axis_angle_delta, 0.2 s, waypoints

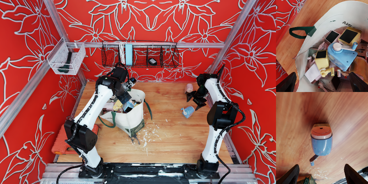R 390 -322 137, -7 15 -99, -86 -50 -1, 78. L 378 164 261, 46 -9 -88, -70 -65 -30, 91. Camera -135 67 880, 65 0 -76, 0 -100 0

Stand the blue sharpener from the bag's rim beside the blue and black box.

right gripper: 7.9
left position: -0.4 -2.8 2.0; rotation: -0.20 0.27 -0.94 14.8; gripper: 9.1
